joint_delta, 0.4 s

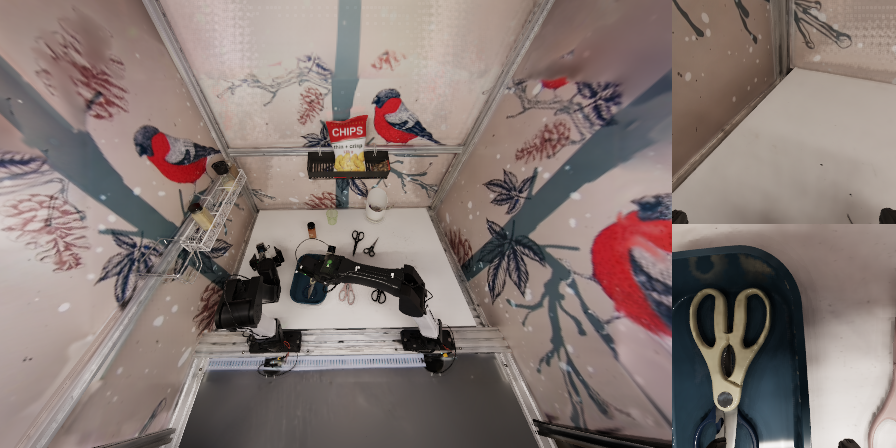R joints 70 122 108 -62 25 76, 236 102 128, 47 6 -88, -16 -97 -15, 49. L joints 7 88 13 63 -19 -4, 354 396 117, 88 43 -20, 43 -90 -3, 86. Camera -120 59 894, 64 0 -77, -1 -100 -1

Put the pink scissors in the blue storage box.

R453383217588484443501
